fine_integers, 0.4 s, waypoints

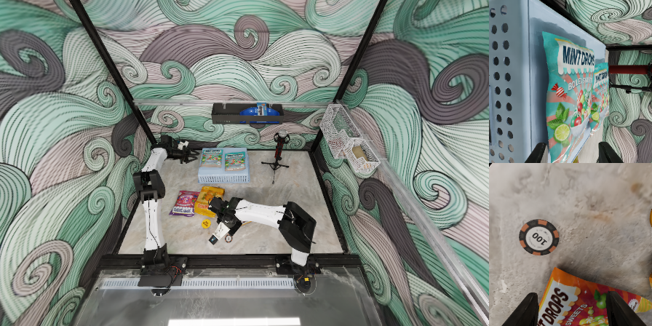R 155 21 72, 3 16 -99, 63 76 14, 52. L 569 238 137, 31 -84 -45, 4 -46 88, 37. Camera -118 -49 894, 64 -1 -77, -1 -100 1
15467,2118,7219,-10451,-29187,-2560,5210,56895,23775,13675,20397,2339,3013,3717

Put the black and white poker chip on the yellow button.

13408,1499,5983,-7906,-30455,-845,5226,56862,23752,13958,20403,2271,3110,3720
